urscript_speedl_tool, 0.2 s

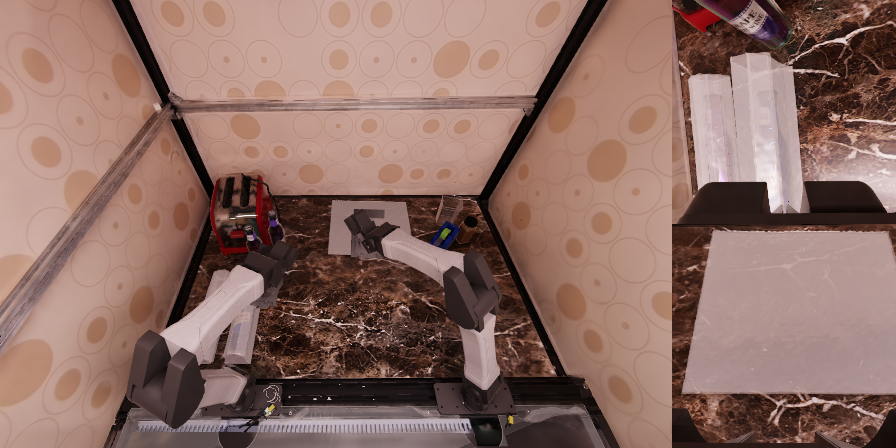R 100 800 537, 4 78 62, 100 -1 -4, 50. L -221 757 334, -35 88 31, 92 39 -7, 2. Camera 876, 0 77 64, 100 0 0

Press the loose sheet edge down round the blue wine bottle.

speedl(in_tool([0.000, 0.000, 0.000, 0.00, 0.00, 0.00]), a=5) # right
rq_move(83) # right
speedl(in_tool([-0.010, 0.053, 0.017, 0.73, 0.03, 0.26]), a=5) # left
rq_move(255) # left
